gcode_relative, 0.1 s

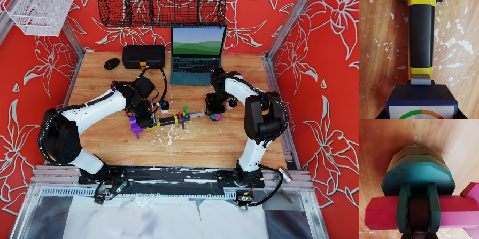R 307 -173 53, -8 24 -97, -97 -23 2, 12. L 238 105 97, 6 -24 -97, -97 -25 0, 60. Camera -154 -33 869, 46 0 -89, 2 -100 1

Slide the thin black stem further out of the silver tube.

T1 G91 G1 X3.4 Y-11.9 Z0.4 A0.1 B0.0 C0.3 S5.0
T2 G91 G1 X-0.4 Y0.4 Z-0.3 A0.0 B0.0 C0.0 S53.7
